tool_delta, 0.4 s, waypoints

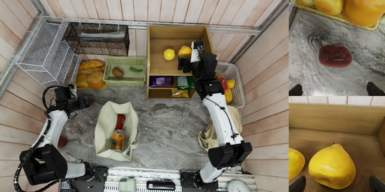R 224 573 489, -11 34 93, 99 0 12, 91. L -389 807 333, -5 87 50, 97 -8 24, 92. Camera 930, 0 91 42, 100 0 0

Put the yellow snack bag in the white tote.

R491490428492501487461 L500500500500500500501
